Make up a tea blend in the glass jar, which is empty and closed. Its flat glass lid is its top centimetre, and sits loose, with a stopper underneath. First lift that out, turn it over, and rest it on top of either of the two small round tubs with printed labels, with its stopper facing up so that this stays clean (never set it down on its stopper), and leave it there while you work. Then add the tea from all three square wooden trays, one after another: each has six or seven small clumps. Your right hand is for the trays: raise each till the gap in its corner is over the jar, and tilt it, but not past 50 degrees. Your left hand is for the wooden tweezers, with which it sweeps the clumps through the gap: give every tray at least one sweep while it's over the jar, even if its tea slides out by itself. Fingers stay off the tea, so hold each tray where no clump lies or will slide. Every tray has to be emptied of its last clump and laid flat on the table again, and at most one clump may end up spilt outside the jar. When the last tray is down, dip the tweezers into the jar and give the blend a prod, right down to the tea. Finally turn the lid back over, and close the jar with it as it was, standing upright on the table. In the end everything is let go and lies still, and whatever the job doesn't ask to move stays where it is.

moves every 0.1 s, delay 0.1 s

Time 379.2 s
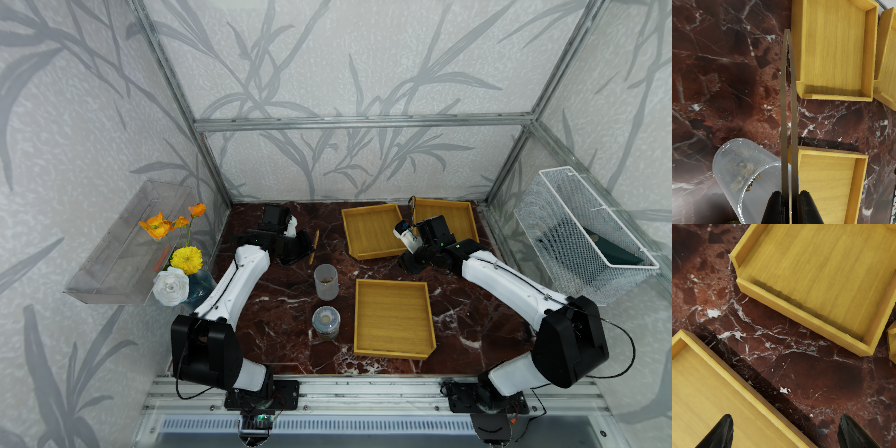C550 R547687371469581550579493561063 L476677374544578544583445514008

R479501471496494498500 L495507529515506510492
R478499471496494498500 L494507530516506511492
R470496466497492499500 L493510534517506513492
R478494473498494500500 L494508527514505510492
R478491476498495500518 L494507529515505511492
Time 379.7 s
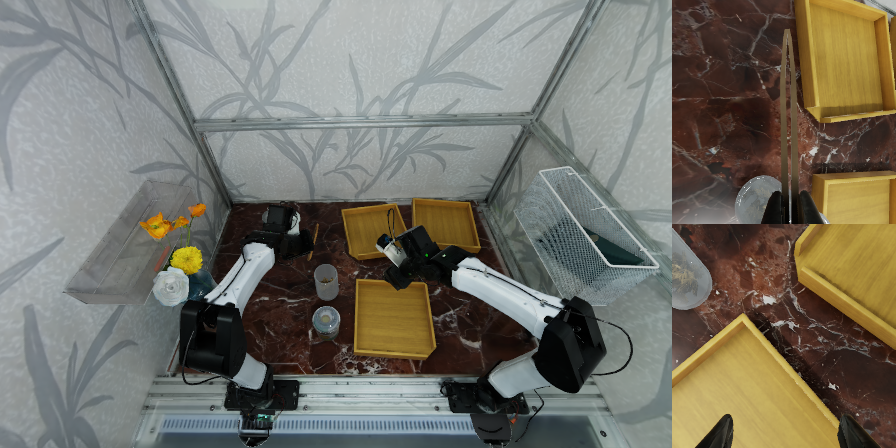C550 R534689358464584541569495572063 L474683383537577552590456502008

R476490475499495500518 L493505531516505511492
R468489470499492499510 L493508535517505513492
R476493476498494499500 L494506529514504511492
R479496477497495498500 L494506529514504512492
R477499477496495498500 L493504532516504512492
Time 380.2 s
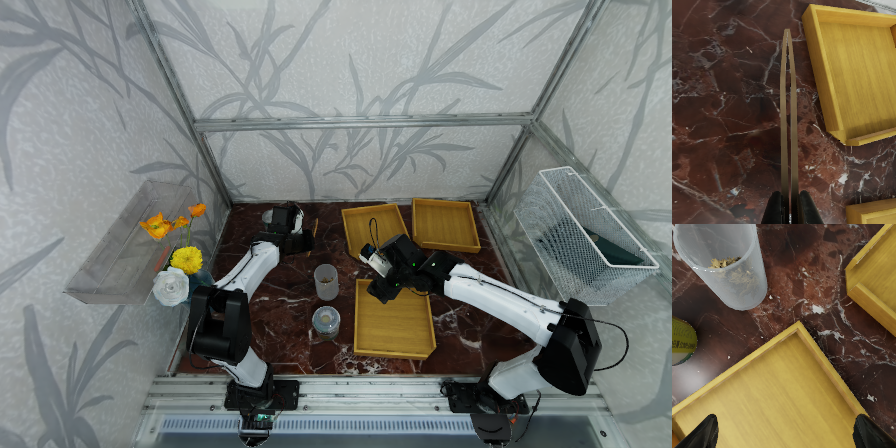C550 R524685350460584538563495578081 L472687391532575558594465494008

R470502470496492497500 L491507536517505514492
R477504475496494497500 L493505529514504511492
R478503476496494497500 L493505530514504512492
R477501476496494497500 L492504532515503512492
R471500472497493497500 L491506535515503513492
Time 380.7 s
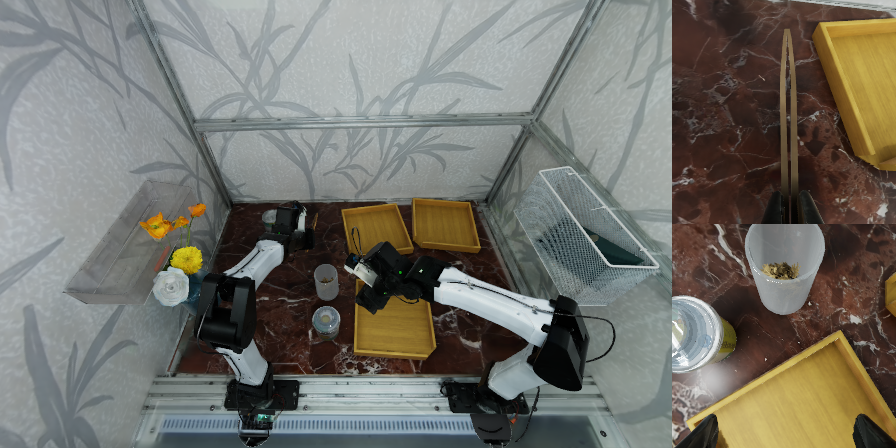C550 R514683342458585532555496583081 L471692399525572565597478486008

R468501469496492496500 L490513536515503514492
R469503469496492496500 L489516537515503515492
R477504476496494496500 L490510532514502512492
R482506478497495496500 L491512525511501509492
R485506481497496496500 L493511520510501507492
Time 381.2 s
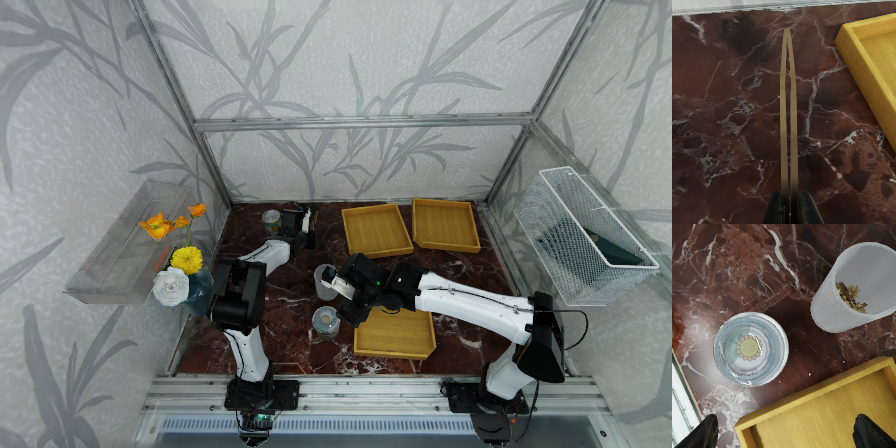C550 R501682331456586524545498589081 L469702408518569570598493481008

R484506483497496496500 L493514516508500505492
R489506487498497497500 L494511512506500504492
R493510491498498497500 L494509509505500503492
R495512494498499497500 L495505509505500503492
R494513495498499497500 L495506509505500502492
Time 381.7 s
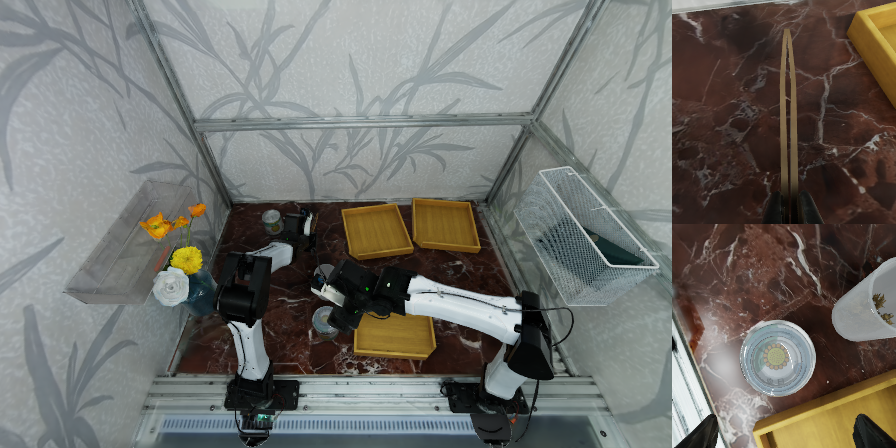C550 R496683327456587521541499591081 L468708411517568572598498480008

R493513494498499498500 L495508507504499502492
R493510495 L495508506504499502492
R493508496 L495506506504499502492
R492510498 L495505506504500502492
R492512498 L496506506504500502492
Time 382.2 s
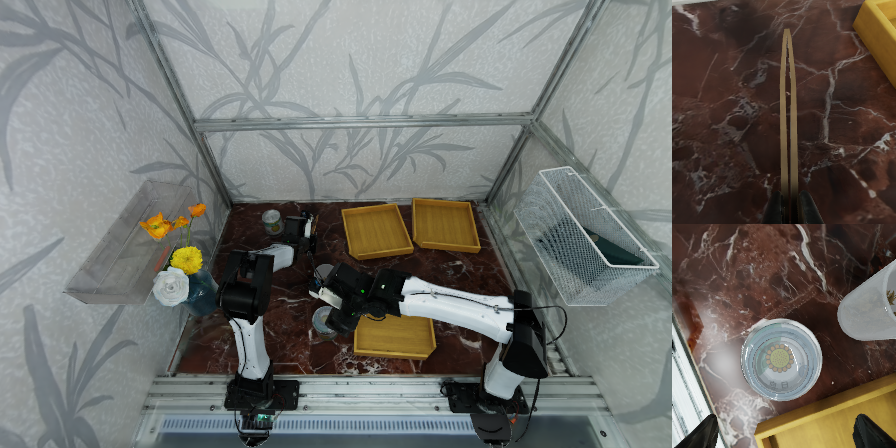C550 R495685326457588520541499591081 L468711411516568571598498480008

R493511498 L496504506503500502492
R495509497 L495502506503500502492
R496508496 L496499506504500501492
R497508496 L496498506504500501492
R497508496 L496498506504500501492
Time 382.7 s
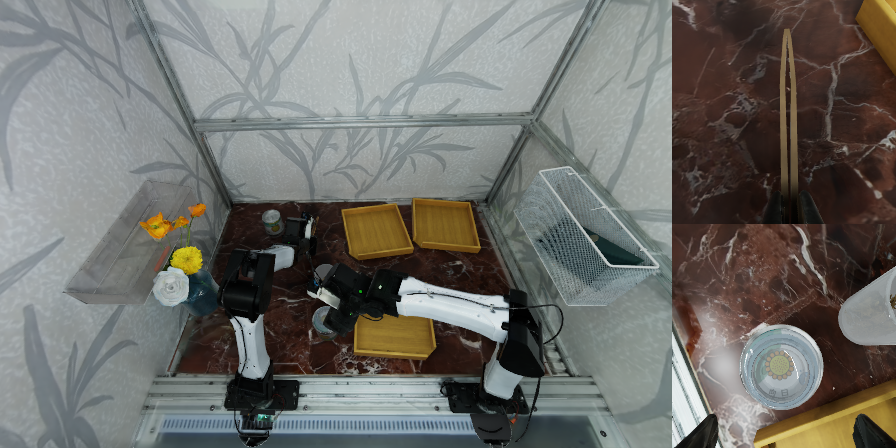C550 R493686327457588520541499591081 L468713411516568571598498480008

R498508496 L496498506504500501492
R498508496 L496499504503500501492
R500507497 L497499503
R501505498
R501503499
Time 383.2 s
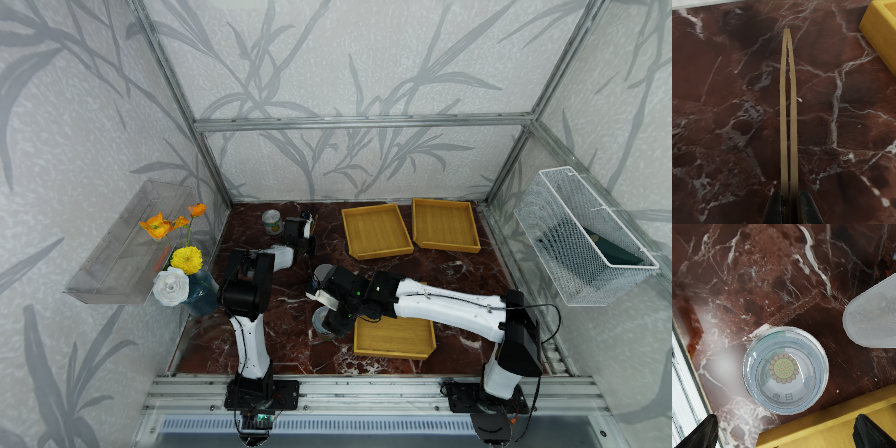C550 R493688326457588520541499591081 L467712413516566573598500480008

hold
hold
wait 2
R495501502 L500505500
R490503504 L500508500498499501492
R485506506 L500513500
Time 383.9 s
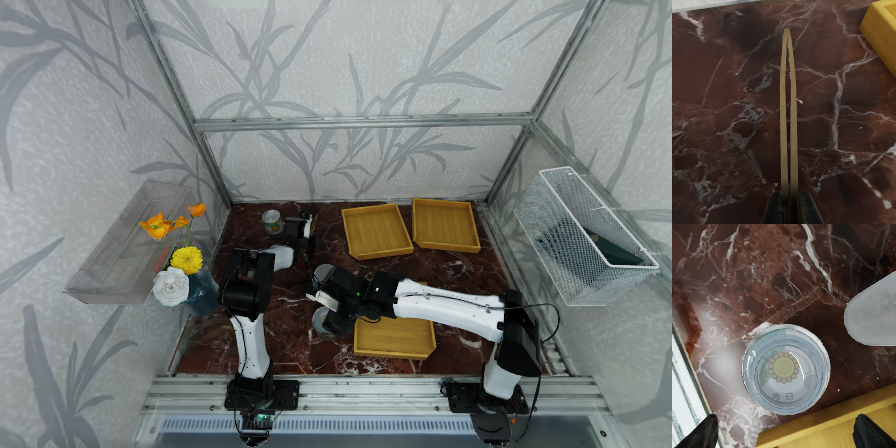C550 R492689326458589519541499591081 L467713413515566573598500480008

R480504507 L500515500497499501492
R483502506501499503500 L501514501
R487501505501499503500 L501513501498500500492
R491502504502500503500 L502509502
R494504503502500503500 L502505503
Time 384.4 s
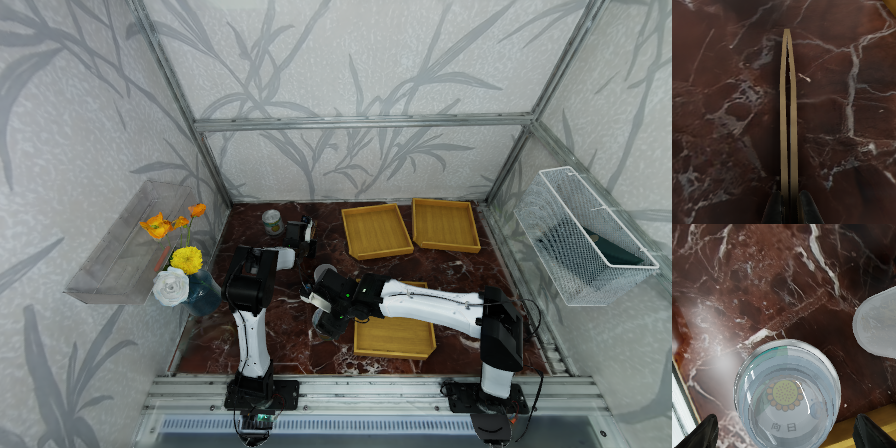C550 R489695328460590519540499591081 L466720412514570570598501480008

R496504502 L502501503
R498507501 L502500503
R498506501 L501500502
R498507501 L501500502
R499506500
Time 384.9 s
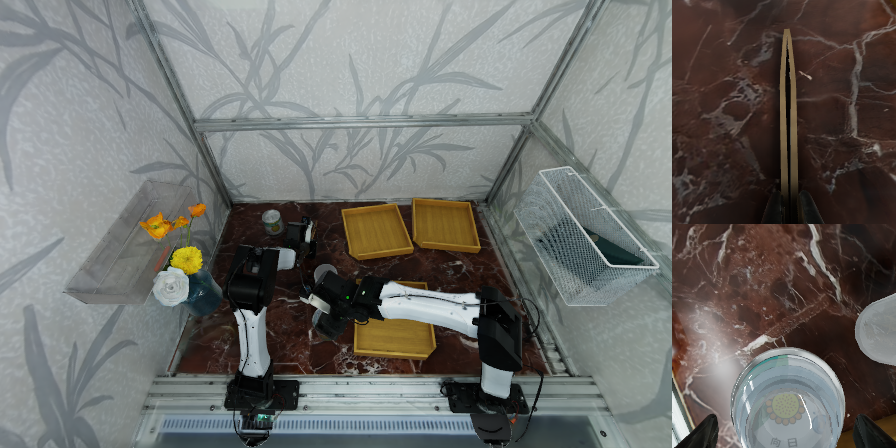C550 R488697328458589519540499591081 L466721413514569571598501481008

R498506500
R498507501
R498506500
R499504500
hold
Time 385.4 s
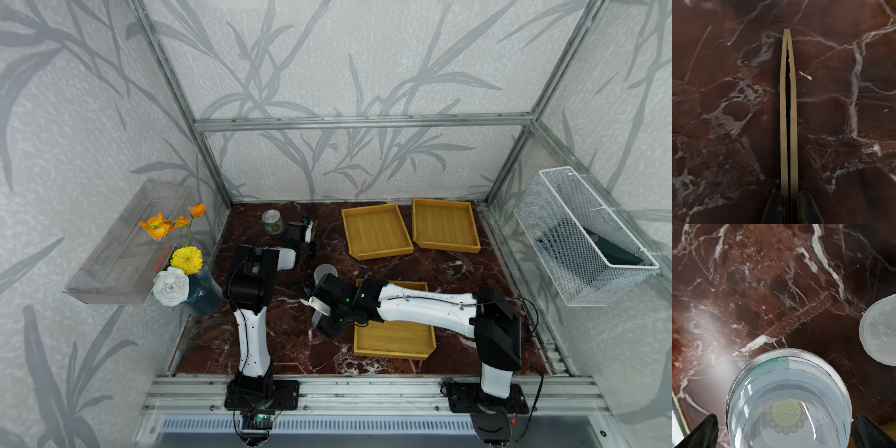C550 R487699328458589519540499591081 L466721413514569571598501480008

hold
hold
hold
hold
hold
hold
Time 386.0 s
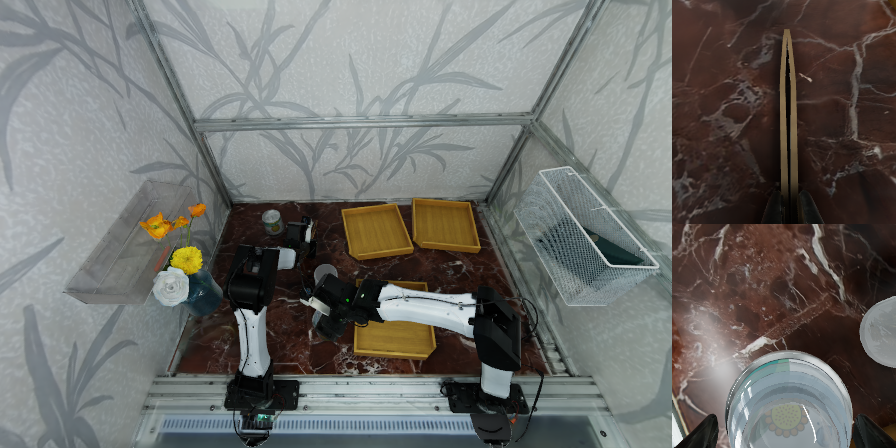C550 R487699328458589520540499591081 L466721413514569571598501481008

hold
R500500500500500500495 L501500499499500500524
R500500500500500500495 L500500499499500500524
R500500500500500500490 L500499499499500500519
R500500500500500500490 L500498499
R500500500500500500490 L500498499
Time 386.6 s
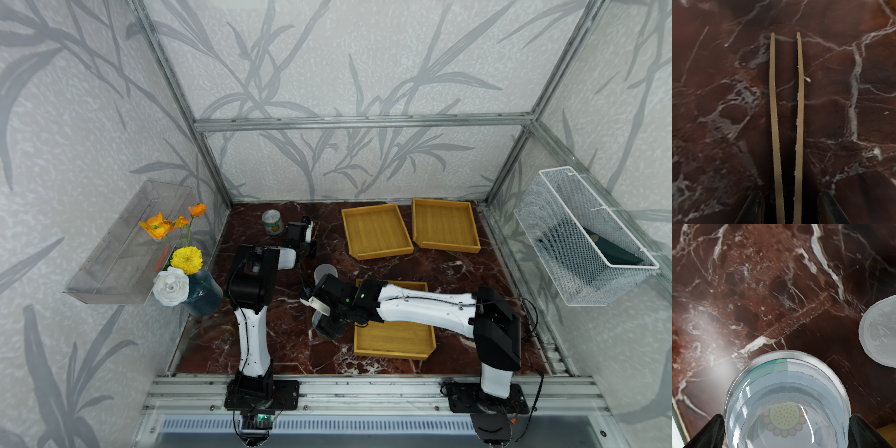C550 R487700328458589520540499591074 L467721413514569571598500480031

R500500500500500500495 L500498499
R500500500500500500495 L500498499
R500493500500500500495 L500492499
R500486500500500500505 L500485499
R502475502498501502500 L500471499
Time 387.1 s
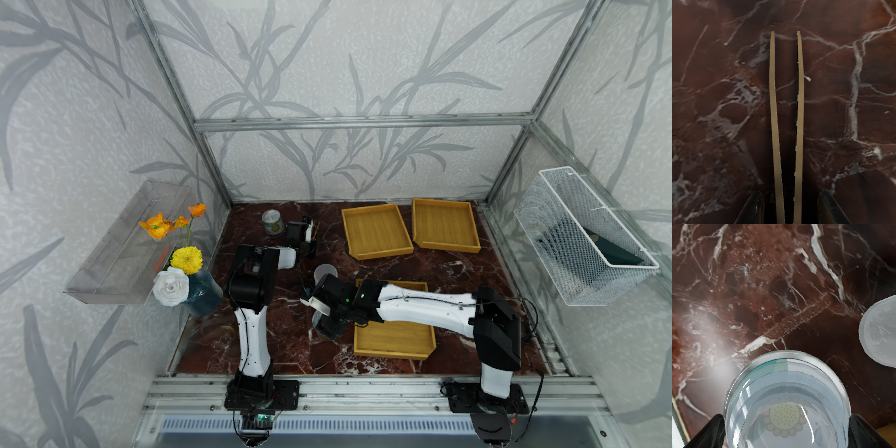C550 R487700328458589520540499591073 L467721413514570570598500480031

R504465504496502504500 L500457499
R506463507494504509500 L500442500
R509463510492505513500 L501434502504500499500
R511465511492506515500 L501440500504500499500
R514466511490507518500 L504447492503503498500
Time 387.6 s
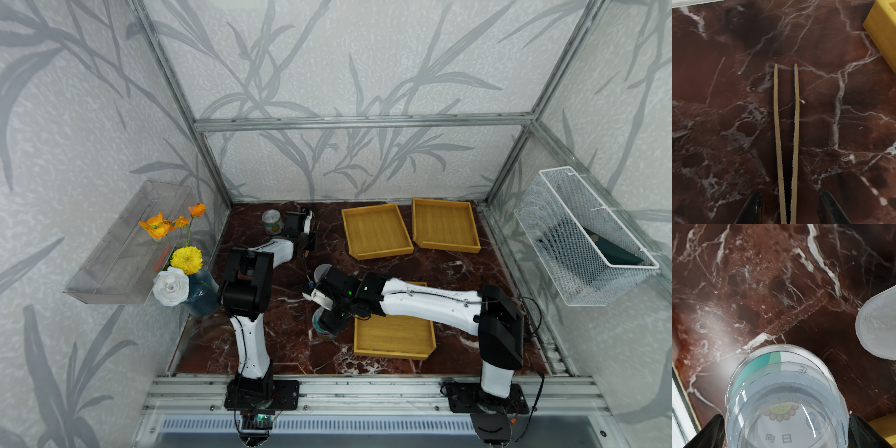C550 R490696330457589515544506590073 L467708414514570570598500480031

R512468511488508522500 L507453485503506497500
R506471508491506519500 L507464486502506497500
R504469509490506522500 L512463483506509495507
R504467512490507524500 L516464479508512494507
R508466513487509527500 L521467471510516492511
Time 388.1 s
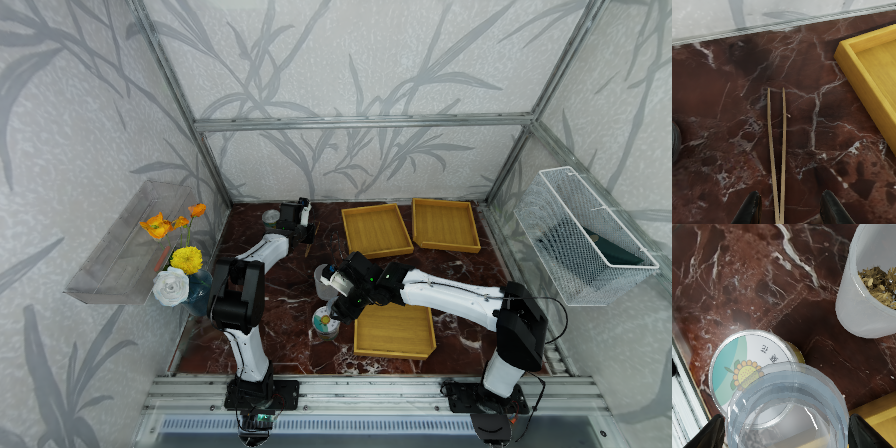C550 R497694334446584509552525582073 L468695410519568571597498476035

R510463516487510528500 L525468467512519491508
R508460517487510530500 L528471466514522489511
R507460515488509530500 L531473466516523488507
R507460514488508530500 L532473465518524488510
R508460514488508530500 L533472465520525487507
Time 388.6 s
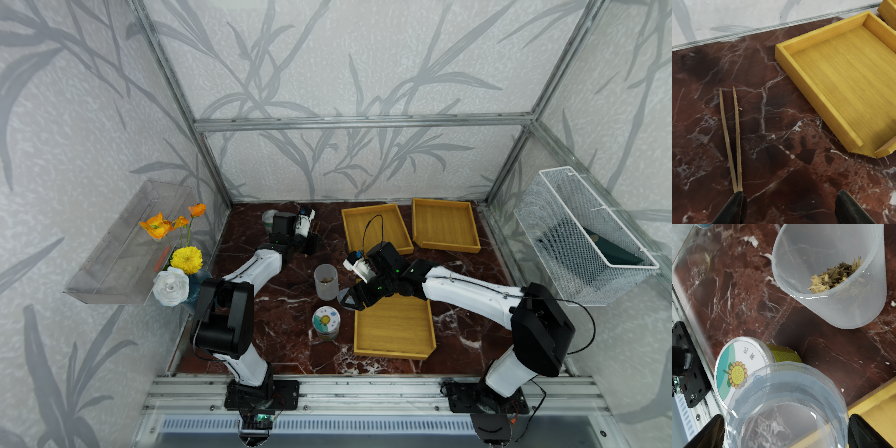C550 R505692340429570505557553563073 L476689396541560569589489457052

R508458515489508531500 L534470465521525487511
R509457515489508531500 L535468464521526486507
R510456516490508531500 L535468462521526486510
R510455516491507530500 L535468460522527486507
R511455516491507530500 L535468458522527486511
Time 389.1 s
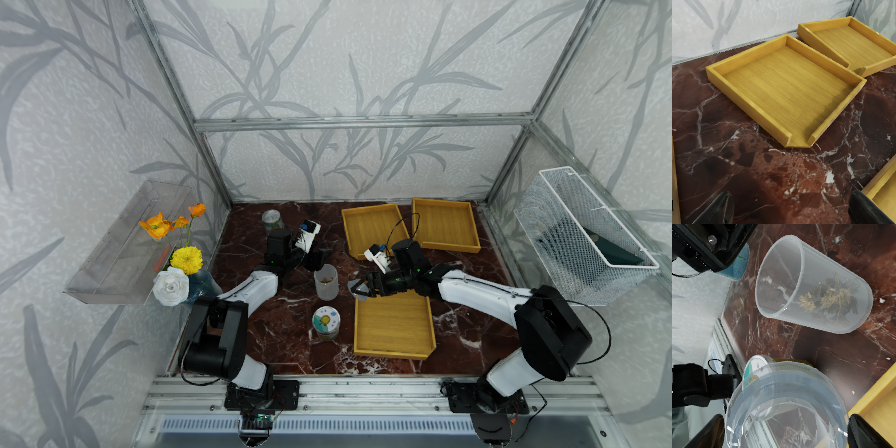C550 R511690346414551506549578539073 L485686383566542563574484434067

R512455516492507530500 L534469457522526486507
R513455516492507529500 L534469456522526486520
R514454516493507529500 L533469455521526486517
R513455515495507527500 L530469458520524486510
R512459514496506525500 L527471460518522487500
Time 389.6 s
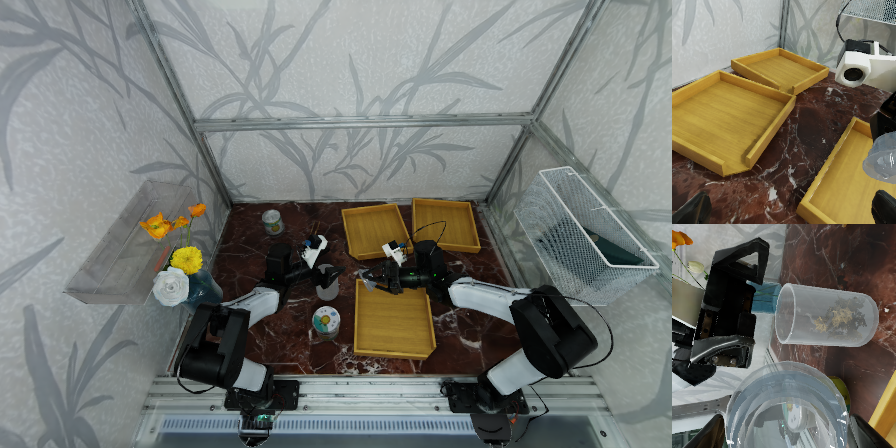C550 R518685353405528514530594514073 L496682369586521547550488415092

R507465510499503519500 L519477470515516490500
R507470509500502516500 L516482474512514492500
R507472507500502514500 L515487476510512493500
R508476506501502512500 L514491478508511494500
R508479506502502510500 L514493480506509495500
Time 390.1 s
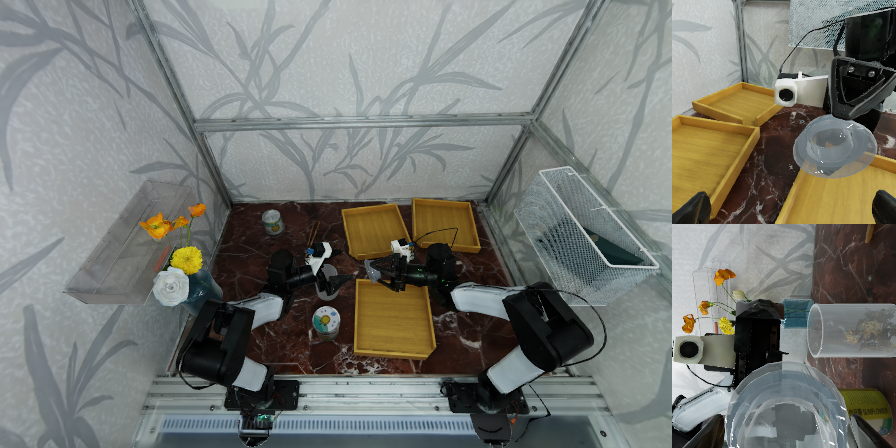C550 R521679356403512519513599502073 L503675361594506534534496406092

R506480506503502509500 L512494484505507496500
R506481505503502508500 L511494486505506496500
R505482505504501507500 L510496488504505497500
R506483505504501506500 L509498490503504498500
R505484505504501505500 L510498492502503498500
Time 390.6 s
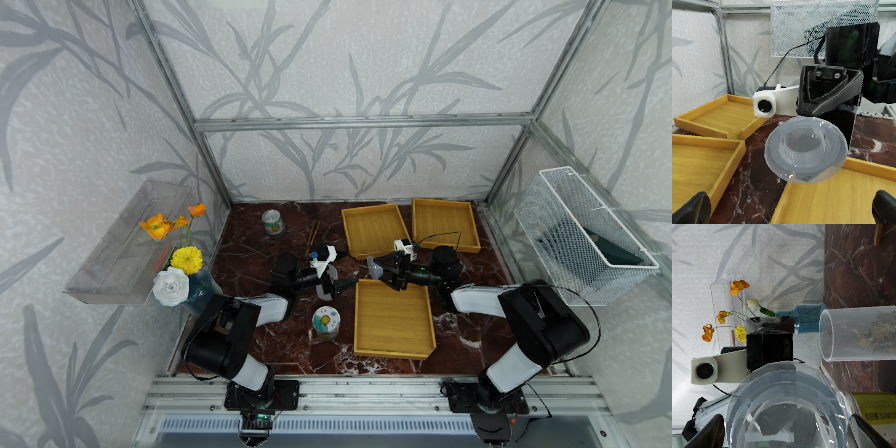C550 R522677358403506522505600497073 L507674358596501528528499404092

R505485504504501505500 L510498494502502498500
R504486502505501504500 L507498496
R504488502506501503500 L504495498
R504488502506501503500 L501493499503500498500
R503488503506501503500 L501493499503500499500
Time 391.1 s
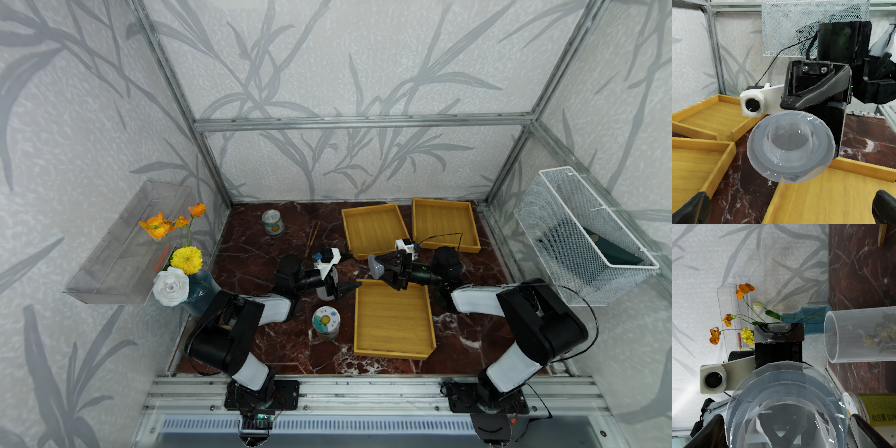C550 R523677358403504523503600495073 L510675356597501525525498403092

R503489502506501502500 L501493499503500499500
R501492501504500501500 L502494498503500499500
R501495500 L501494499503500499500
R500496500 L501494499503500499500
R500496500 L500495499
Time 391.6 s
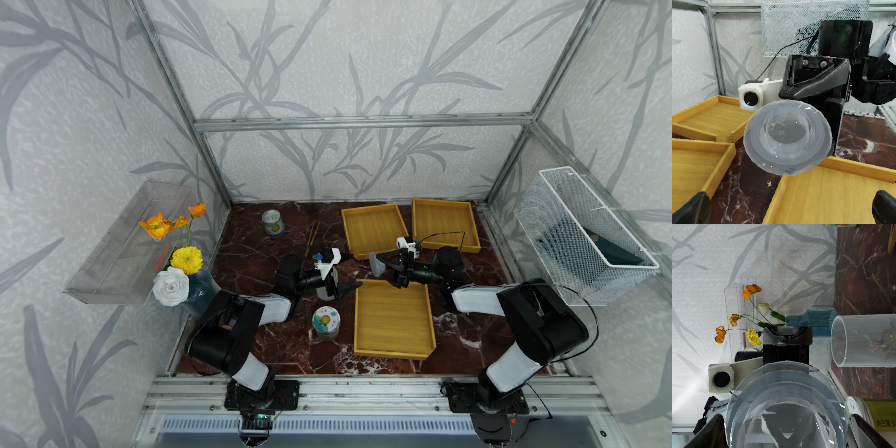C550 R524675359403501523501600499073 L510675356597501525525498403092

R500496500 L500495499
R500496500 L500496499
R500497500 L500497499
R500497500 L500498500
R500497500
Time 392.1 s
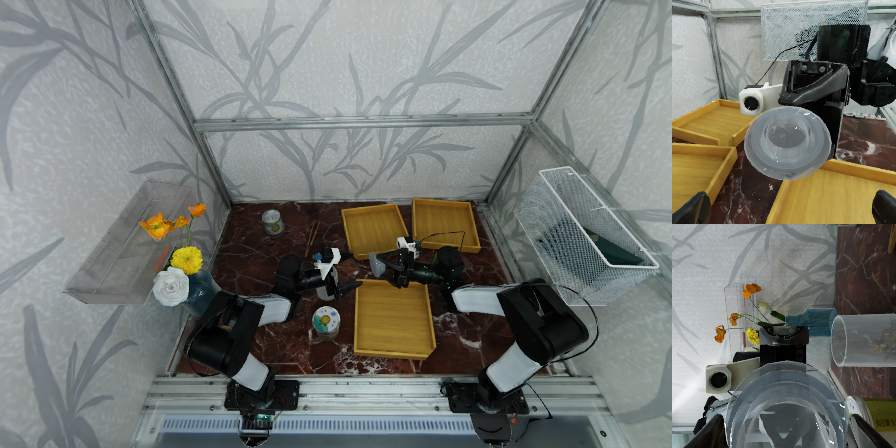C550 R524675359403501523501600499073 L510674356597500525525500403092

R500497500
R500497500
R500497500
hold
hold
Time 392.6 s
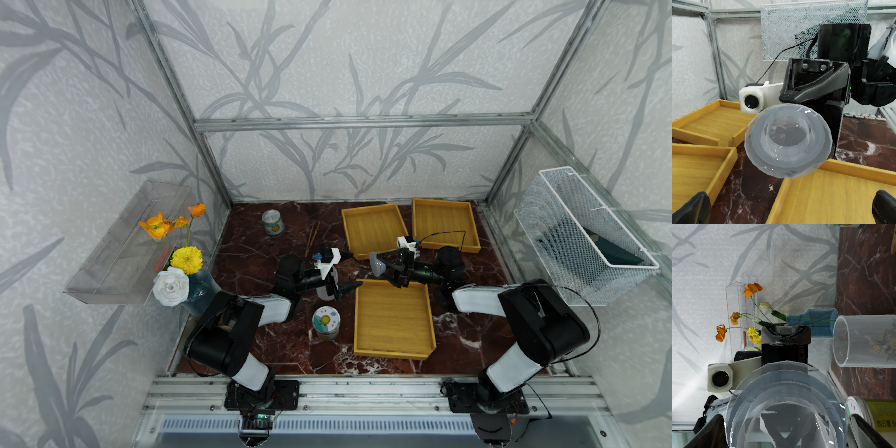C550 R524674359403501523501600501073 L510674356597500525525500403092

hold
hold
L506500501
L511500503
L519501505
L521504508
